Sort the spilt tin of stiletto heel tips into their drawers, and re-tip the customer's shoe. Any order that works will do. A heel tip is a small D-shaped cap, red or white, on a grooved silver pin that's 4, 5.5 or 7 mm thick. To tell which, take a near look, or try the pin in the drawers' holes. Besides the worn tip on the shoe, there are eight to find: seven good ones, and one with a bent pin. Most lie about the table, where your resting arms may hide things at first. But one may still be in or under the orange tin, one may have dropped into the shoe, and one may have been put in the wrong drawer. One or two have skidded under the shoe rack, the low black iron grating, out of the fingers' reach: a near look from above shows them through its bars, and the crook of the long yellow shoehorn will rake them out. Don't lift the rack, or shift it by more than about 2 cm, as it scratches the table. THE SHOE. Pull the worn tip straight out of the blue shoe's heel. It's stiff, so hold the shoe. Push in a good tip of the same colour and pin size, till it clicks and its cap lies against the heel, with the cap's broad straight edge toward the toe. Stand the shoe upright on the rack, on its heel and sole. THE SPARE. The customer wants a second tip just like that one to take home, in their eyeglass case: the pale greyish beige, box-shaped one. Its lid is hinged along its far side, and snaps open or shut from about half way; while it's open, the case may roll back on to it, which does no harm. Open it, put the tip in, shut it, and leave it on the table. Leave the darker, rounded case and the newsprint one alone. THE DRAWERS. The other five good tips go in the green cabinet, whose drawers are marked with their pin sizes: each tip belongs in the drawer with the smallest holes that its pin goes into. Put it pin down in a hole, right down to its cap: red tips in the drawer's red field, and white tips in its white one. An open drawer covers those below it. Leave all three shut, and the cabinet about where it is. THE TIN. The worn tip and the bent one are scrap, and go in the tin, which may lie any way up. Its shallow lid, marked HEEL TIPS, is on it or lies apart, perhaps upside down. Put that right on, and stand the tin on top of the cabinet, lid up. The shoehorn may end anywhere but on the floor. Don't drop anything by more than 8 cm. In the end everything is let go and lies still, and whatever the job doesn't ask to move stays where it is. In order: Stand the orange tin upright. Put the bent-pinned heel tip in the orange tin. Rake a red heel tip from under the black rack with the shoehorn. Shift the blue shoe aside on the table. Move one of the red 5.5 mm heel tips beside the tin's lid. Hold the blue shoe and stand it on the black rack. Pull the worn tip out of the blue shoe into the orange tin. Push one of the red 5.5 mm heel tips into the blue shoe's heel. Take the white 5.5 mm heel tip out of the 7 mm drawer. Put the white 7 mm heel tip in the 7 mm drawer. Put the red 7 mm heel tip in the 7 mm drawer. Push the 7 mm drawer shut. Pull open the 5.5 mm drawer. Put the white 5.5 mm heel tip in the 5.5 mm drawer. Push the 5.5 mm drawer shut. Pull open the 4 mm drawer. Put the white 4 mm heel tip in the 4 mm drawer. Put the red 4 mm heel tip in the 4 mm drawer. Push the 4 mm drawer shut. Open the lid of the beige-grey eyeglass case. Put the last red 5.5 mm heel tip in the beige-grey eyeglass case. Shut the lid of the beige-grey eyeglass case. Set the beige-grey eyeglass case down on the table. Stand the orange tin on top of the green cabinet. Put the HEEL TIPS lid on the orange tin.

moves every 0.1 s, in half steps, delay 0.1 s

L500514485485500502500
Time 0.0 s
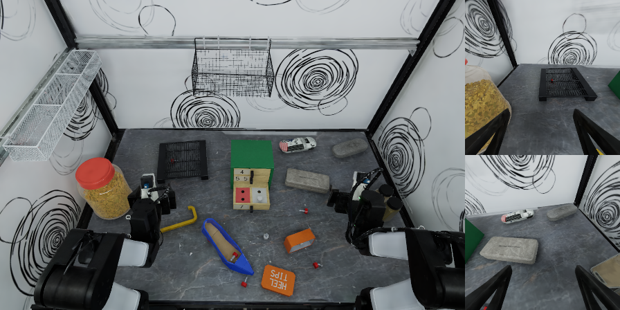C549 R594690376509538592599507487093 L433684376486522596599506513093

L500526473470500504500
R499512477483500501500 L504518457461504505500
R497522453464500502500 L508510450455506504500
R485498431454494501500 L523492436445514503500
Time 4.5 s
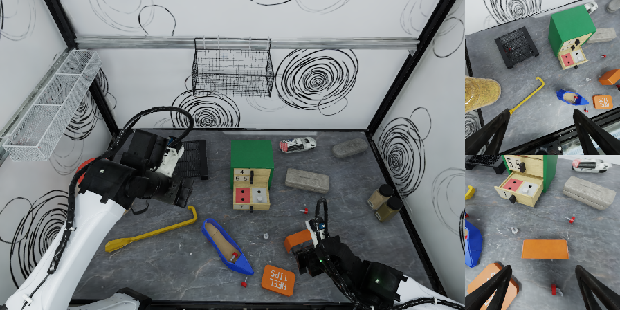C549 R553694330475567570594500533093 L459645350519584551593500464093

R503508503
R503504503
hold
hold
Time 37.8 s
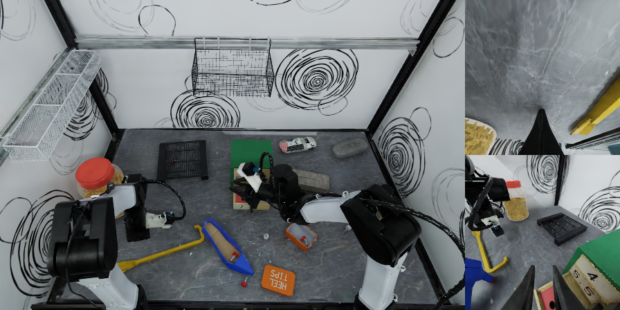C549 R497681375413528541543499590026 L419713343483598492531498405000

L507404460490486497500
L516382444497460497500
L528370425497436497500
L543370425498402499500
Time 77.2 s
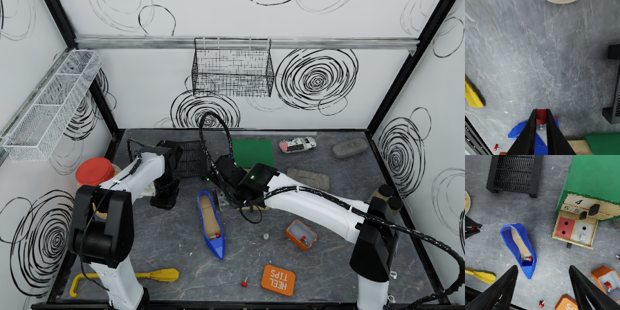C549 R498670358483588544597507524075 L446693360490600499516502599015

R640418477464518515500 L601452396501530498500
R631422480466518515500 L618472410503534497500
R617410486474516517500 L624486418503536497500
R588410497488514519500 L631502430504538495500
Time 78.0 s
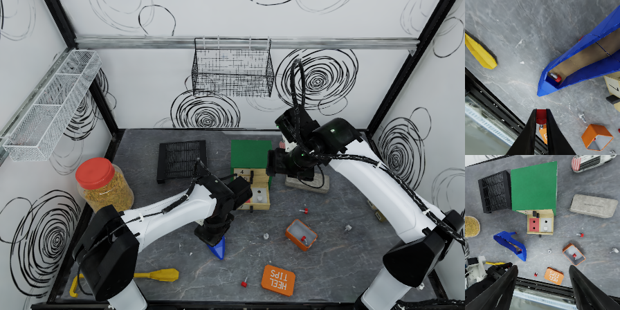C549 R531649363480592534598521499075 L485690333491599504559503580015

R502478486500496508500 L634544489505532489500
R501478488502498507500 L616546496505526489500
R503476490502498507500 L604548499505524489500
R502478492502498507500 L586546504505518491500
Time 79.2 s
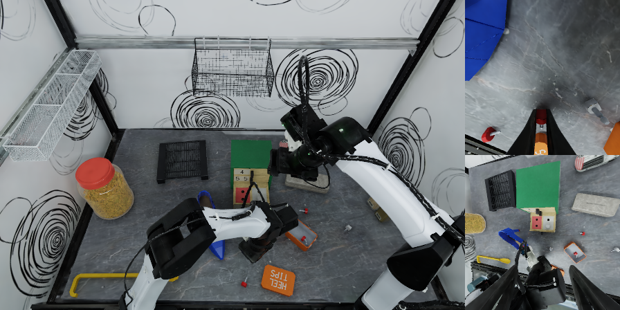C549 R531646361476591534597525501075 L513713331493600506575501566015

L506502495500506500500
L504502495500506500500
L504502495500506500500
L504502495
hold
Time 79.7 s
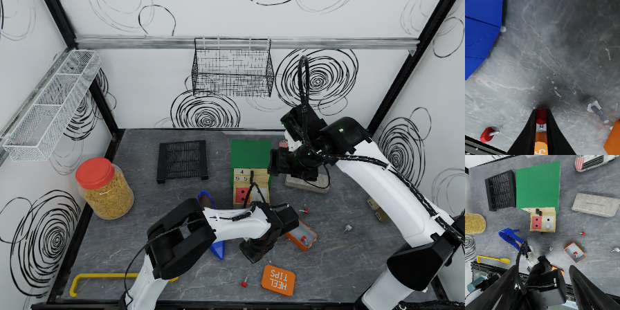C549 R531646361476591534597525501076 L514713330494600507576500565015

hold
hold
hold
L498502499498500499520
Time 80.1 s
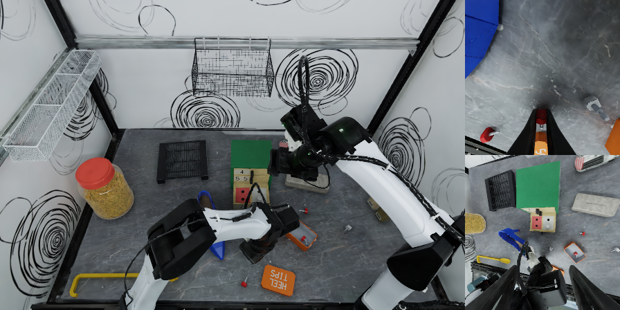C549 R531646361476591534597525501076 L514713330494600507577500564015

L498500499498500499520
L500500500498500499513
hold
hold
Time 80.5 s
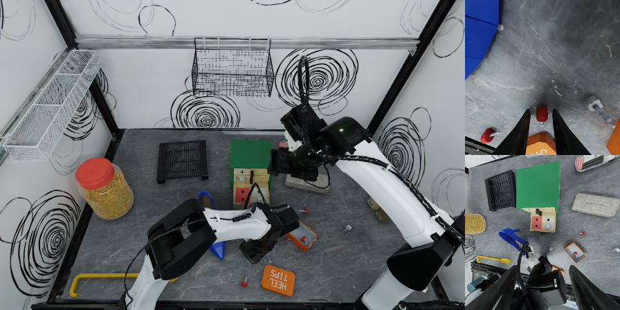C549 R531646361476591534597525501076 L514713330494600507577501563034

hold
L496474493498500501500
L490446485495500503500
L480432461492508491500
L476420439490516476500
L460416424488536457500
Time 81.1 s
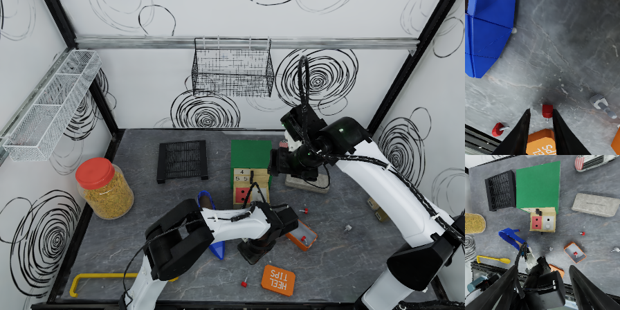C549 R531646361476591534597525501076 L511710327492600504578504562034

L452422421484554441500
L454434445492568427500
L462442468501574417500
L472448490519576414500
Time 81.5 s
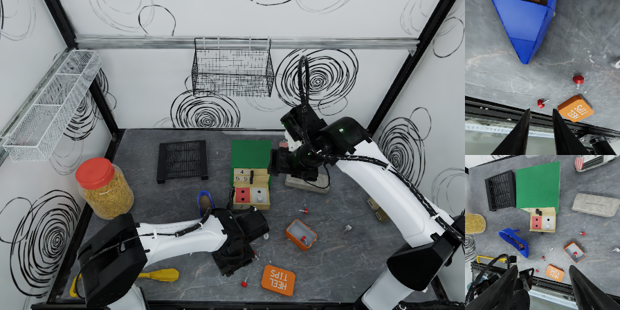C549 R531646361476591534597525501076 L498701315516599495589487544034

L480450498534578412500
L486452506550578415500
L489450516562576416500
L491450522578574421500
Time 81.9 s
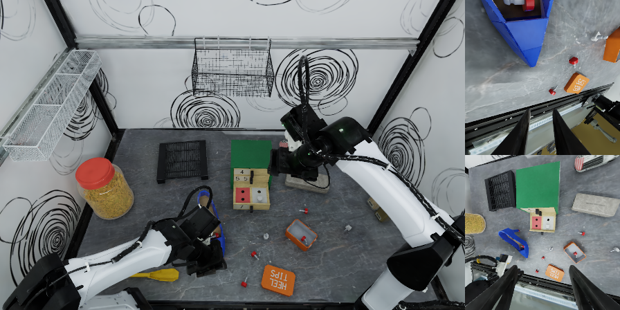C549 R531646361476591534597525501076 L487698314549587496587452513034

L492448527589570424500
L493446531606566431500
L493442538617564436500
L492440548631558445500
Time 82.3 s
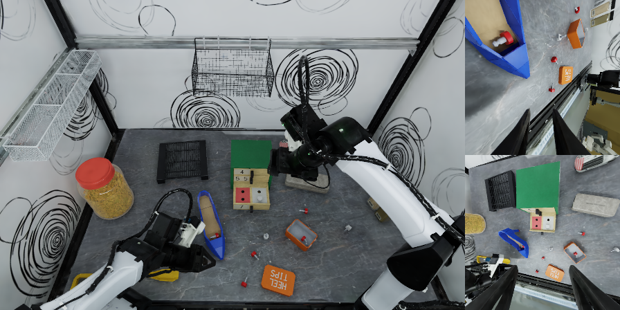C549 R531646361476591534597525501076 L480697318574567508566430473034

L490438555639554451500
L484440560649548462500
L479440565652542472500
L476444568645536482500
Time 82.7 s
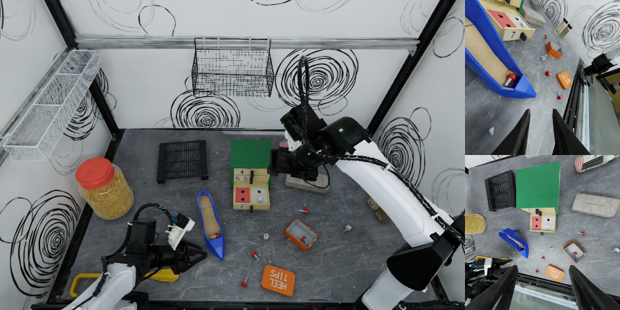C549 R531646361477591534597525501076 L475695326587543525547446430034

L475444570641530489500
L478458562619524493500
L477472551597518495500
L473482569572514496500
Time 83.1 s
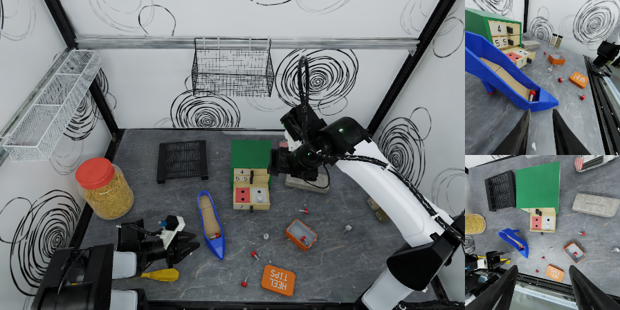C549 R531646361477591534597525501076 L469697336591526533539480410034

L468492595551510496500
L471492627538506497500
L476494637528504498500
L496494605520506497500
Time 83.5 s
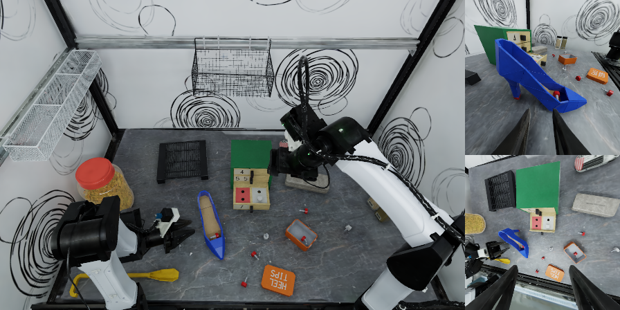C549 R531646361477591534597525501076 L464702351591520536538494408034

L508496578514508496500
L513490539510506495500
L509488519509504496500
L503478511511502497500
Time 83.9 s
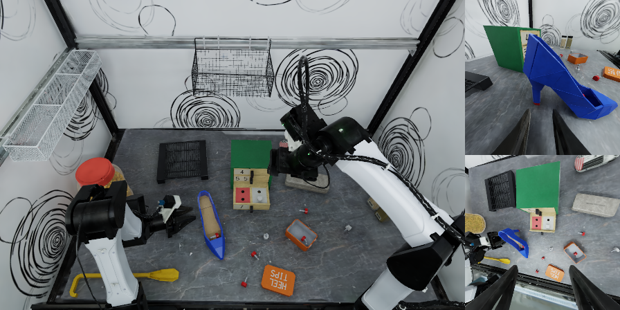C549 R531646361477591534597525501076 L464704362592518535536496407034

L503478511511502499500
L504480509509504498500
L502480509509504498500
L502482507509504498500
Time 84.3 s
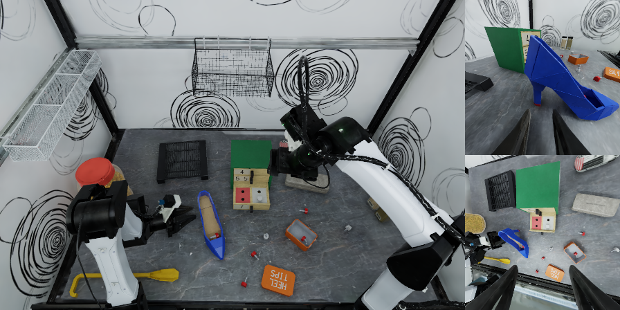C549 R531646361477591534597525501076 L464704362592518535537496407034

L503482505509504498500
L504484501507504498500
L502486501505502497500
L502490501
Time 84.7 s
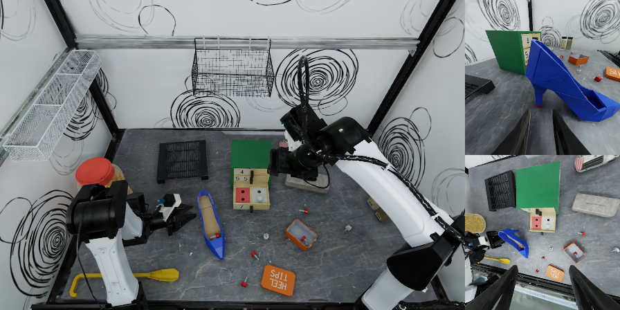C549 R531646361477591534597525501076 L464703363592517535536499407034

L500494500
hold
hold
hold
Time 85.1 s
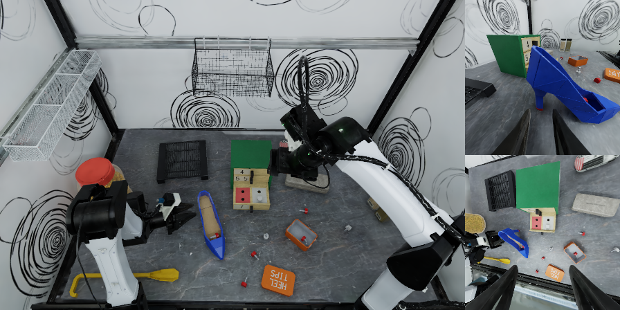C549 R531646361477591534597525501076 L464701363592516535535500406034

hold
L514504517504498501500
L527506535508496502500
L539518538506496502500
L537530538499494502500
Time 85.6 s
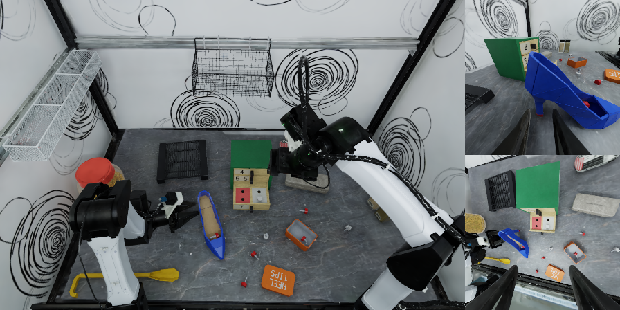C549 R531646361477591534597525501076 L468701365593514533533502406034

L529532529497492503500
L524530524497492503500
L518530518495494503500
L515532513495496503500
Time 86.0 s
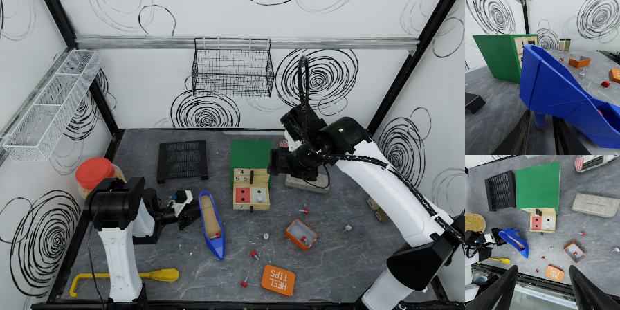C549 R531646361477591534597525501076 L474703367594514532532502405034

L507526510495494503500
L502522509495494503500
L498520508497494503500
L496520507497494503500
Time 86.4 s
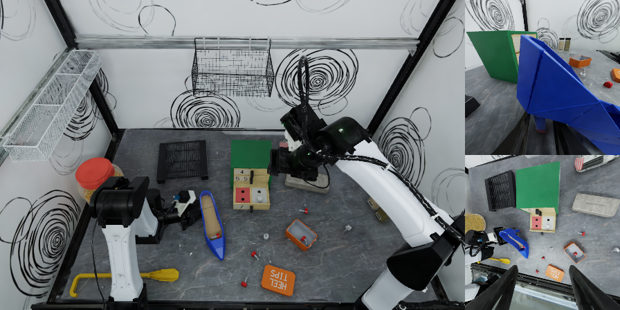C549 R531646361477591534597525501076 L476705368594514531531501405034

L496520507497494503500
L498520508497494503500
L498518506497494503500
L498510506
